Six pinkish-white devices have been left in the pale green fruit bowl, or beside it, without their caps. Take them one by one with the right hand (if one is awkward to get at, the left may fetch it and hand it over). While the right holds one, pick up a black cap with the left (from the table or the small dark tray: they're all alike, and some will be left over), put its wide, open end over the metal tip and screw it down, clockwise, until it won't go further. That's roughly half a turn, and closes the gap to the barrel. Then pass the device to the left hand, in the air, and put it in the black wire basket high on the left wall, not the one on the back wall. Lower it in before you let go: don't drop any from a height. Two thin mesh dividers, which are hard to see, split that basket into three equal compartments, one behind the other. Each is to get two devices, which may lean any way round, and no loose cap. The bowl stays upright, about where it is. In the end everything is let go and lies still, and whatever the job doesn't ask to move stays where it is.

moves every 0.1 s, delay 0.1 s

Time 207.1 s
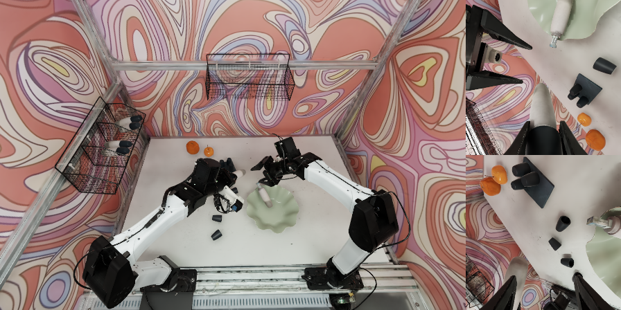C551 R529681368437570532560571464059 L498663356549556567449581470031

R518498497552486480500 L429474478481445472490
R518496497553488479500 L430479481483442467490
R519494498553489479500 L430481482485441465490
R520492497554491478500 L430481482489442463490
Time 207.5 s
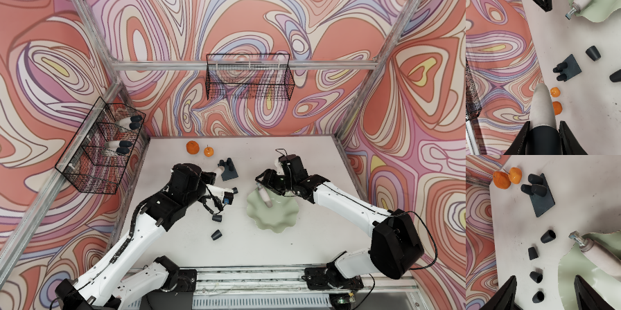C551 R535685362443563552577564507059 L480653350528553580498584445031

R520490498554493478500 L430478482493442461490
R520488497554495477500 L431477481498443459490
R521485497554497477500 L432477480501444458490
R523487495552499477500 L433477481505444458490
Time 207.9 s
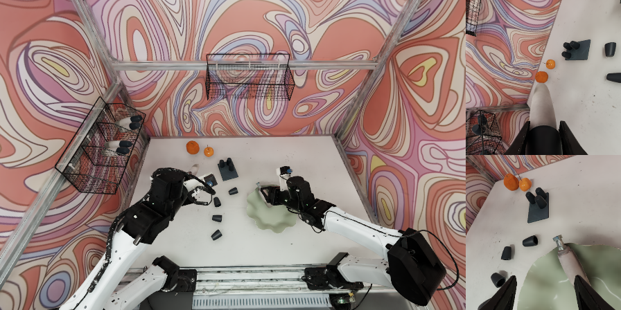C551 R540688357448549569585538537059 L463644346507548587550574455031

R524489493550501477500 L433477481508445458490
R519518491533499475500 L435477480513446458490
R514543491517498474500 L435477479516446459490
R506531503508501482500 L440480484519447462490
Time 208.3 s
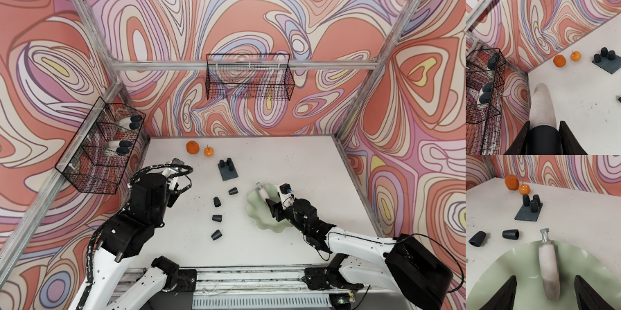C551 R545698351454540579586500551059 L446635340481541589589546498031

R502510512506503491500 L442482488520447465490
R500486515508504500500 L441481493524448467490
R499481513508504503500 L440479495527447470490
R500486509506504503500 L437484504524449477490
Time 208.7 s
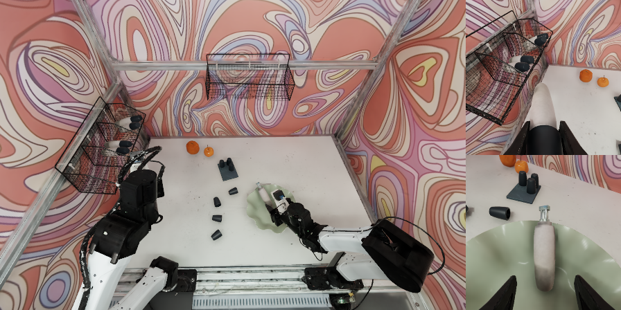C551 R545703352457543579585490552059 L429628338451535580586510549031

R502491507504504502500 L438487512521452484490
R503492506504504502500 L438498520512458491490
R502493506503504502500 L442506524504465497490
R501493505503503502500 L455508516500475499490
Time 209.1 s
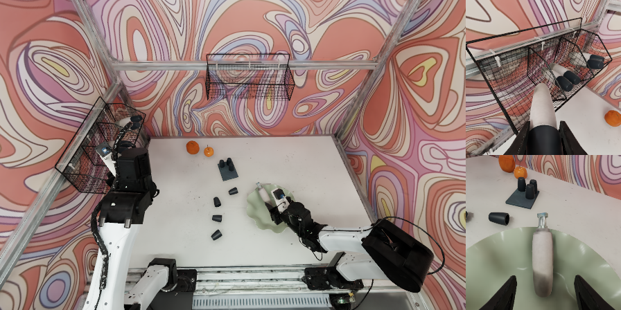C551 R545701353458540581586489550059 L408629347423536552554493584031

R501496504502502502500 L468505506499482501490
R501497502 L483498496501489502490
L490492491503492503490
L494494491502493503490
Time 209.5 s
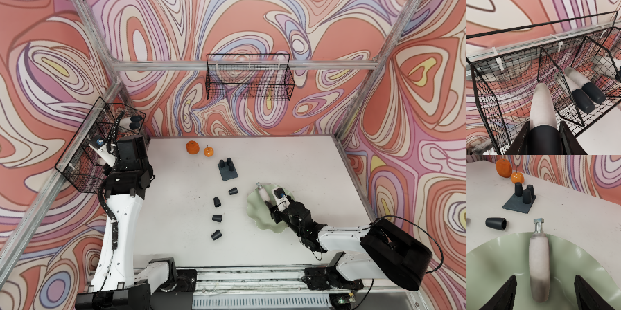C551 R545700354458538582587489549059 L403630350420538546548494588031

L494496491500494503490
L494497491500494503490
L495497491500494503490
L495498492500495502490
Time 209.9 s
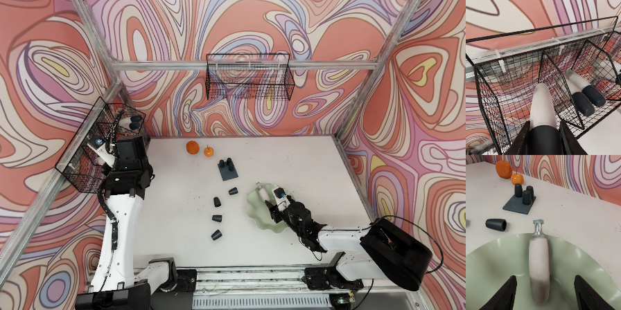C551 R545700354458538583587490548059 L402630349418536544545493589031

L497499494499496502490
L498500496
L499501497
hold
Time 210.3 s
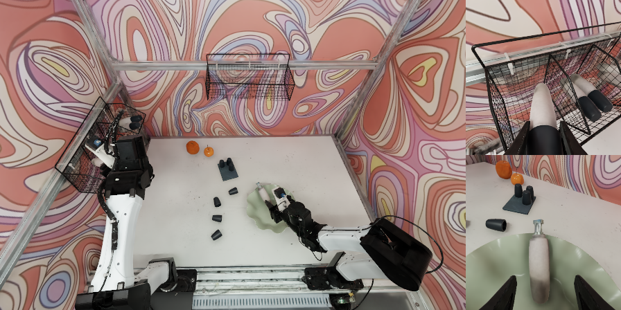C551 R545700354458538583587490548059 L401629348416535542542494590031

L501502500
L501502500
L501502500
L501502500
hold
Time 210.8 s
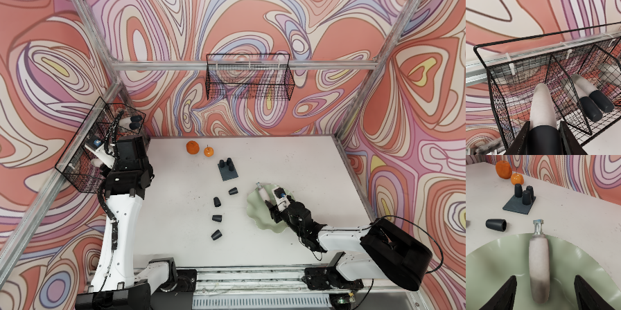C551 R545700354458538583587490548059 L401629348416535541542495591031

hold
hold
hold
R497506504498500497490 L495506504500496498490
